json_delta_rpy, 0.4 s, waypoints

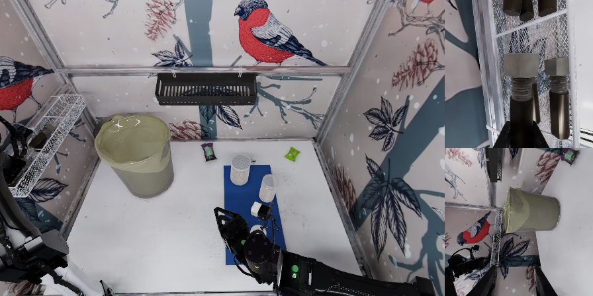R 198 -27 299, 81 57 -17, -7 -19 -98, 41. L 287 569 379, 32 51 -80, -10 -82 -56, 21. Camera -83 -33 894, 67 0 -75, 0 -100 0

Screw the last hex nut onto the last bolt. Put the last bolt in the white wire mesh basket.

{"right": {"rotation": {"roll": -0.1, "pitch": 0.0, "yaw": 0.0}, "grip": 0.45}, "left": {"position": {"x": -1.7, "y": -2.4, "z": 0.3}, "rotation": {"roll": -0.3, "pitch": 0.0, "yaw": -0.1}, "grip": 0.00}}
